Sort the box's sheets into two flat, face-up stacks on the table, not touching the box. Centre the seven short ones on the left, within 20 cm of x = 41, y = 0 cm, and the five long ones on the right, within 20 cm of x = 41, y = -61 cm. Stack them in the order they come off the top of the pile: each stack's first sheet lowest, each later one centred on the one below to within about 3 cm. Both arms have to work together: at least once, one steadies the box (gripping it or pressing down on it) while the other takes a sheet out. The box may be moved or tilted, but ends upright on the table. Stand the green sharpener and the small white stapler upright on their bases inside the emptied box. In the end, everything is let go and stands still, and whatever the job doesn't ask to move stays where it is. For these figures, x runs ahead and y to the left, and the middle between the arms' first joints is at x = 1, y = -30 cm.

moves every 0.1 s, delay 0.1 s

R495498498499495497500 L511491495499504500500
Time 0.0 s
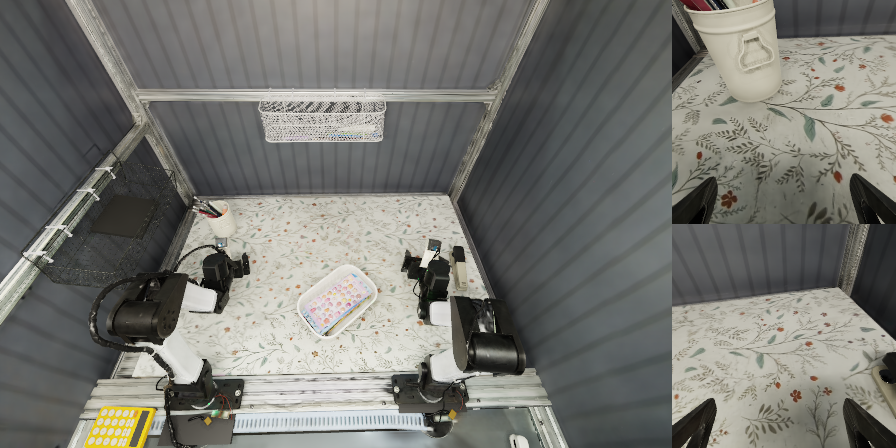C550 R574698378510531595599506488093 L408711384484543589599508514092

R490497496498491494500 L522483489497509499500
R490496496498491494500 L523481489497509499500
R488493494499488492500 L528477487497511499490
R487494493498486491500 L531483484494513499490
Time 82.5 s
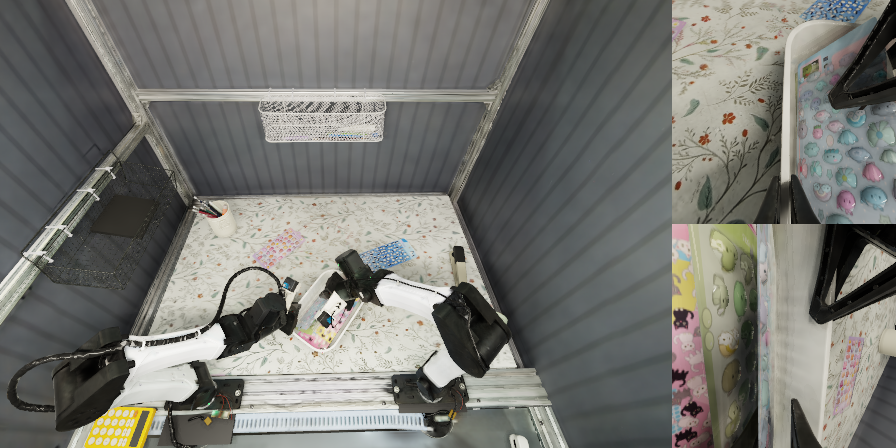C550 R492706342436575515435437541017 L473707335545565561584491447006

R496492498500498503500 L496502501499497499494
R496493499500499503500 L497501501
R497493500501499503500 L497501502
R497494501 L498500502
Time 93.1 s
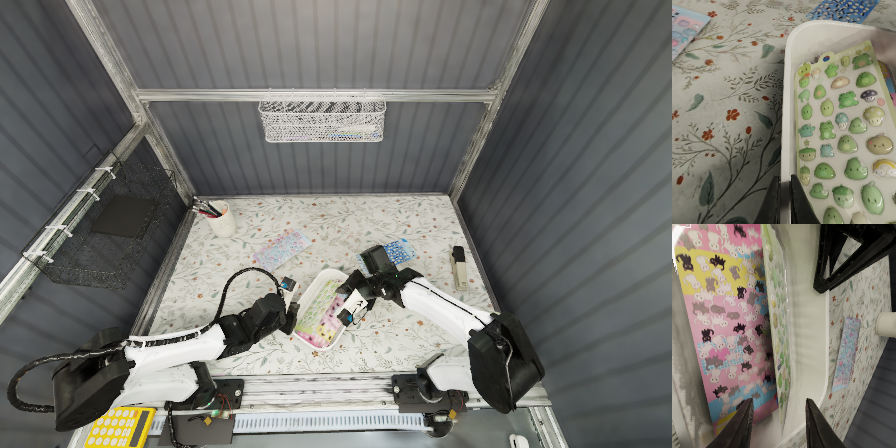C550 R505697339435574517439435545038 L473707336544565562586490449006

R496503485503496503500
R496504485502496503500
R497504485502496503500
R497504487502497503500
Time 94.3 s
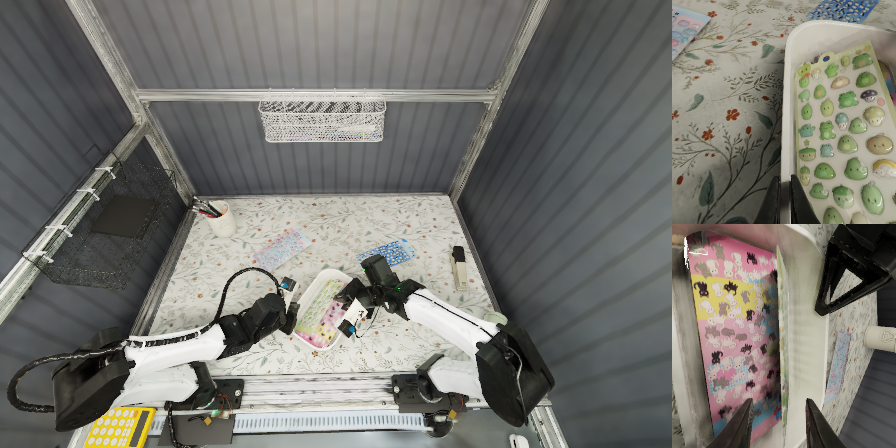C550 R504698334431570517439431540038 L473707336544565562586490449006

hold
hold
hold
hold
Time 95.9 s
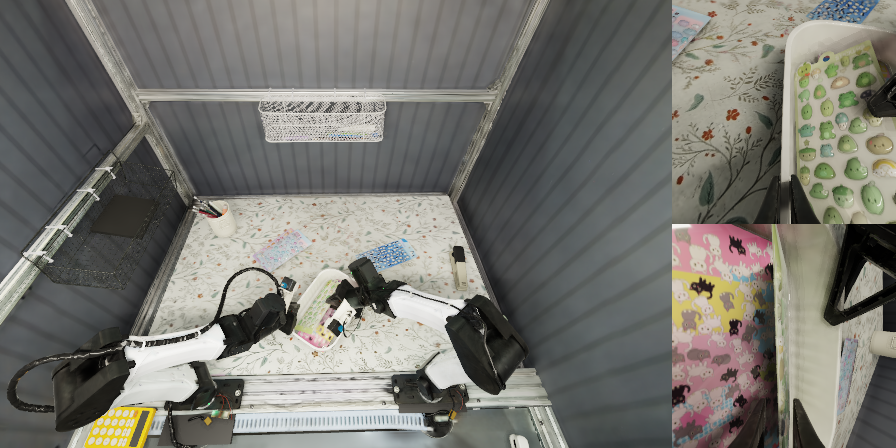C550 R496706338430570516440431539020 L473707336544565562586490449006

R500503503500501499487
R500502503500501499487
R500501502500500499494
hold
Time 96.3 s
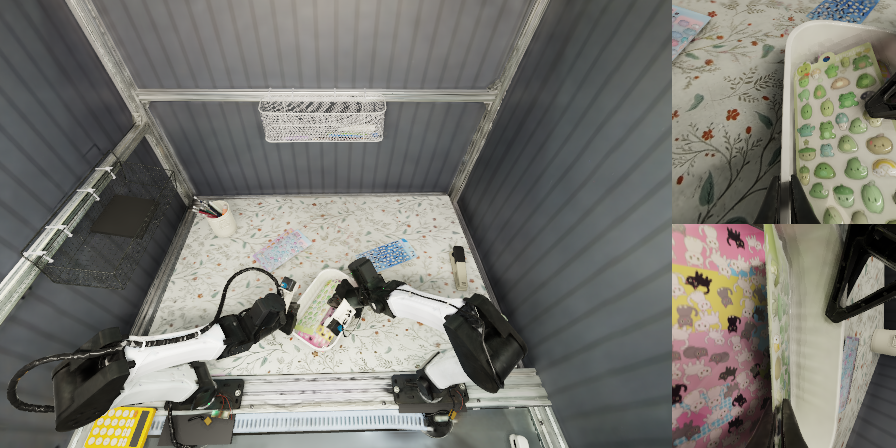C550 R496707338431570517440431540006 L473707336544565562586490449006

hold
hold
R501500500500500499494
R502499500500500500494
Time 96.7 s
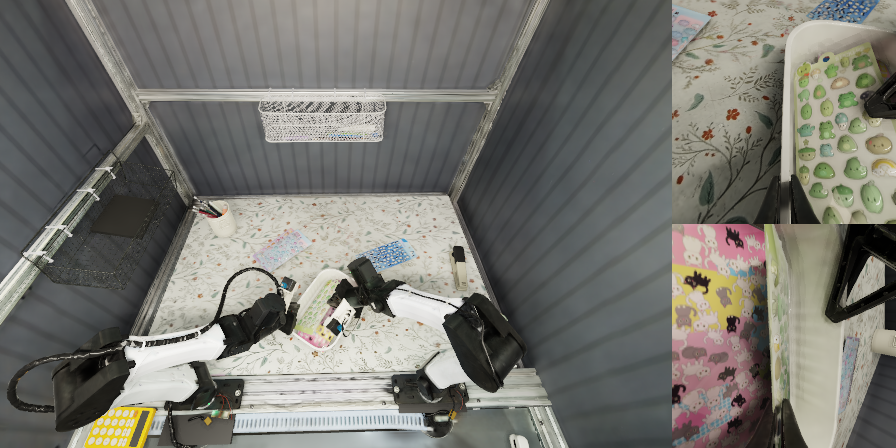C550 R496706339430569517440430538003 L472707336544565562586490450006

R509493495
R513484492
R515467492
R516452494
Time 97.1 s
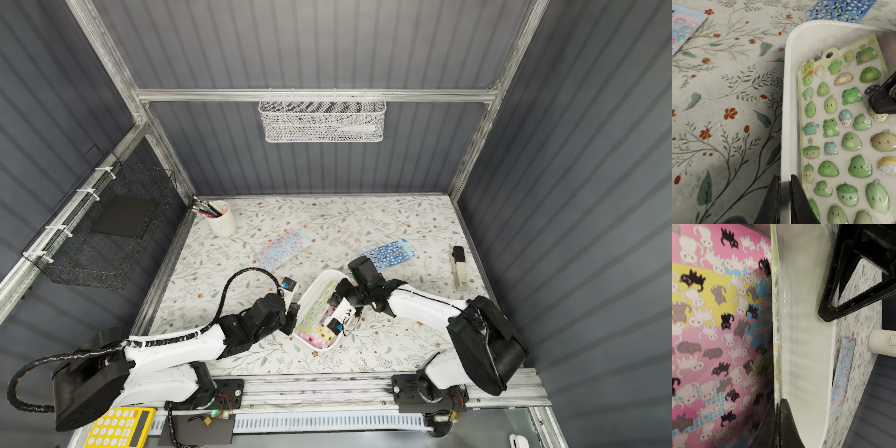C550 R498703337431571517439431540003 L473707335545565561585490449006

R512446498500499501498
R510448498501499502498
R508468494
R506485491498497501498
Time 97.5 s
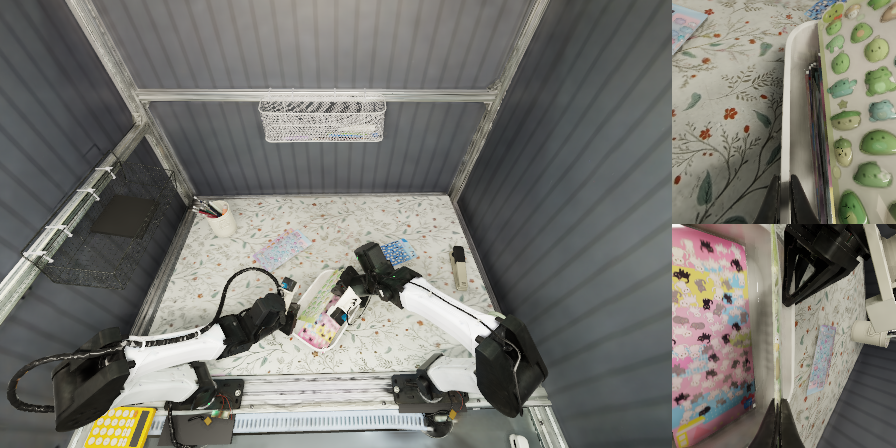C550 R500687340431570520441430540003 L473707335545565561585490449006

R504494492498497501498
R501493494500497502498
R499490497501497504498
R498489498502497504498
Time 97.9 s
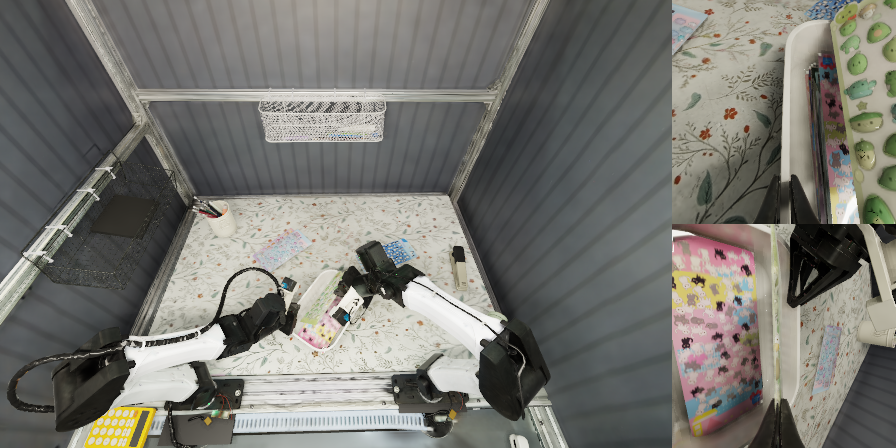C550 R502688338433572517439433542003 L473707335545565561585490449006

R498489499502497504498
R498490499502498503498
R498493499501499503498
R499497499
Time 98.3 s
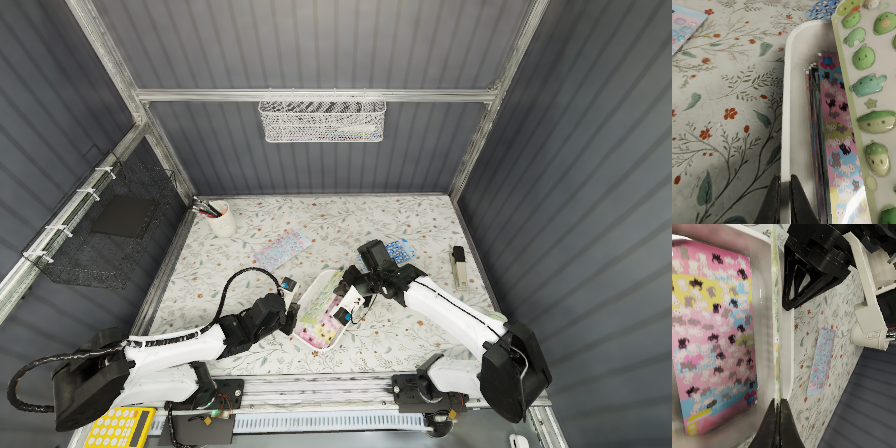C550 R501686337430570517440430539003 L473707335545565561585490449006

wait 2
R500502501
R500502501
R500502501
R500502501
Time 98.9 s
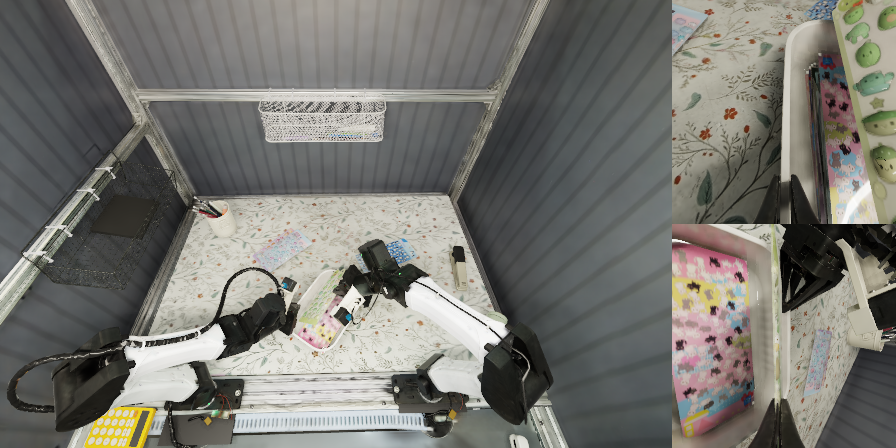C550 R501685337429569517441430539003 L473707335545565561585490449006

R501502500
R501503500
R501503500
R501503499
R501503499
R501503499
R501503499
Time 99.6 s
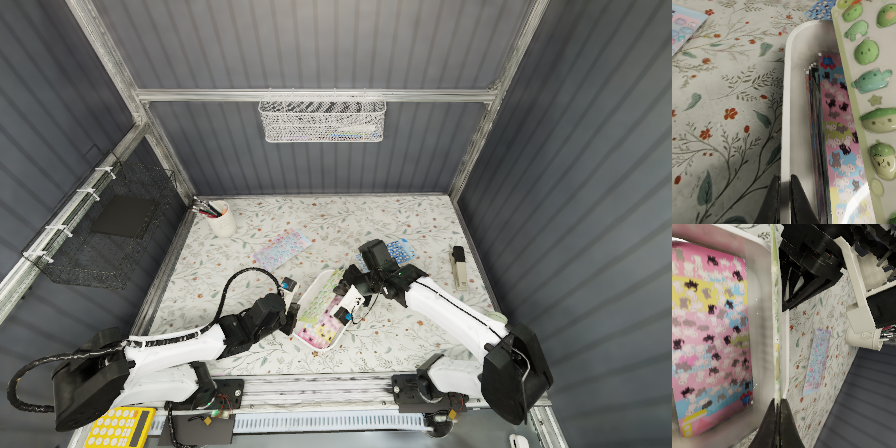C550 R501685337429569517441430539003 L473707336544565562585490449006

hold
hold
hold
hold
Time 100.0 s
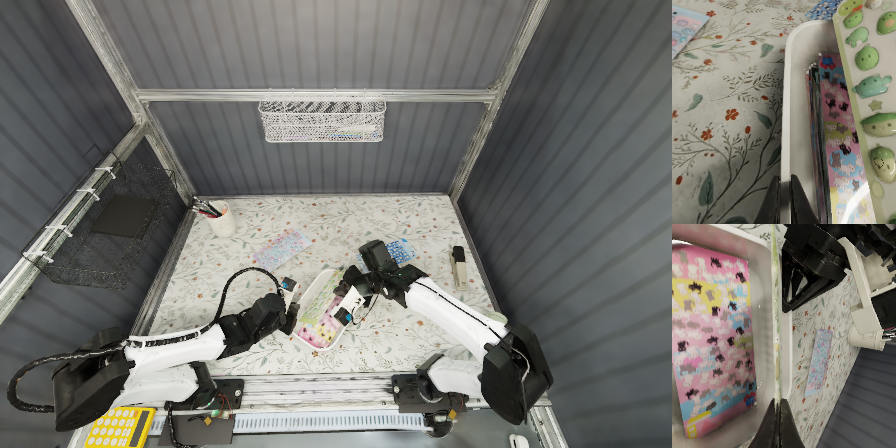C550 R501686338430569517441430540003 L473707336544565562586490449006

R507500514502505501498
R514500528503511502498
R513500527503511502498
R514499531503512502498
R515500535504513502498
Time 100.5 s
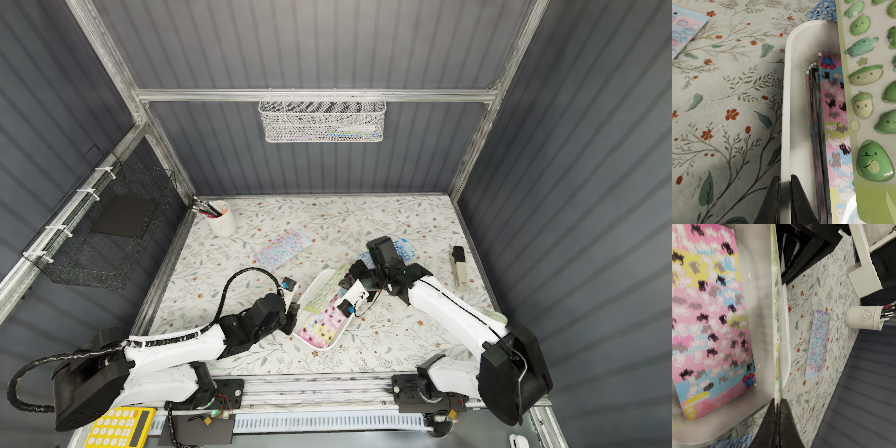C550 R506685346430566527448427545003 L473707336544565562586490449006

R518502539504515502498
R514504544504516502498
R508505546505516503498
R503504537504512502498
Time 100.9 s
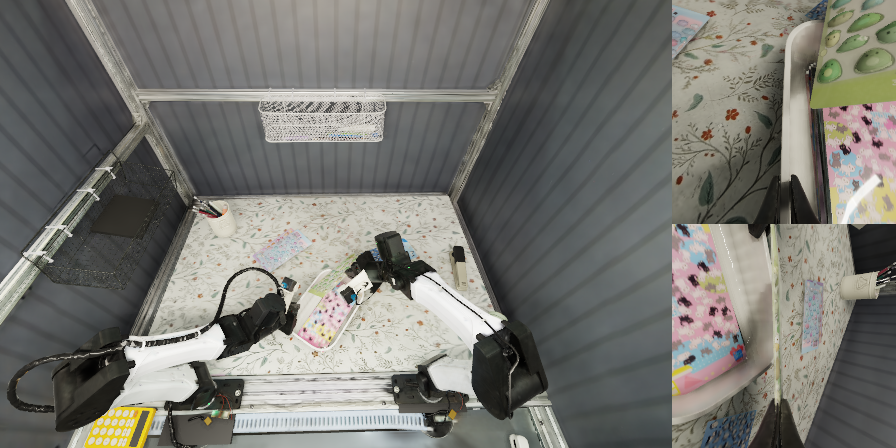C550 R510687356433564537456425550003 L473707336544565562586490449006

R489503533505508503498
R476504531506504503498
R469505532506502503498
R462502531507500503498
